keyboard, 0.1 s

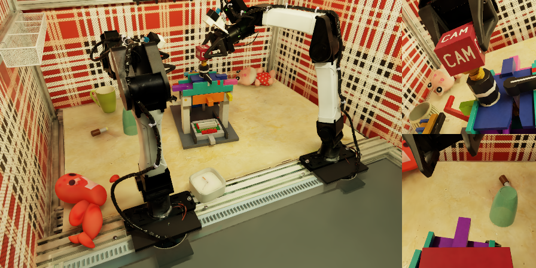R 13 320 953, -84 40 -36, -40 -1 92, 44. L -108 328 878, 85 9 53, 43 45 -78, 50. Camera 640, 0 58 82, 100 0 0

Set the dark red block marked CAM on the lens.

R> f1 x44 L> x1
